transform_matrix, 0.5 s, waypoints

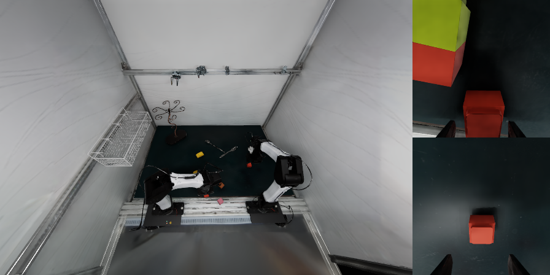R 296 -298 64, 0 1 -100, -4 -100 -1, 55. L 95 64 24, 1 -2 -100, 22 -97 3, 54. Camera -133 65 886, 64 -1 -77, -2 -100 0
right matrix: 0.999 -0.041 -0.001 0.296 -0.041 -0.999 0.005 -0.298 -0.002 -0.005 -1.000 0.064; gripper: 0.055
left matrix: 0.974 0.225 0.009 0.095 0.225 -0.974 -0.024 0.064 0.004 0.025 -1.000 0.024; gripper: 0.054

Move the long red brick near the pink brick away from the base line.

right matrix: 0.999 -0.041 -0.001 0.296 -0.041 -0.999 0.005 -0.298 -0.001 -0.005 -1.000 0.064; gripper: 0.056
left matrix: 0.976 0.216 -0.003 0.094 0.216 -0.976 -0.006 0.063 -0.004 0.005 -1.000 0.017
